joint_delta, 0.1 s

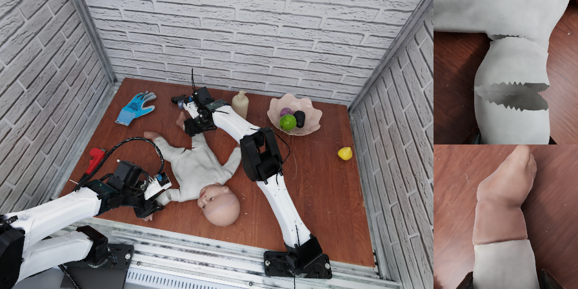R joints 33 150 131 -41 -14 1, 497 65 33, 26 47 -84, 62 -76 -22, 49. L joints -26 63 21 -22 20 25, 172 151 40, 21 -50 -84, -85 -52 10, 42. Camera -118 -47 846, 56 1 -83, 4 -100 2

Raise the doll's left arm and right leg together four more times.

R503541576496496536494 L521498462580534507494
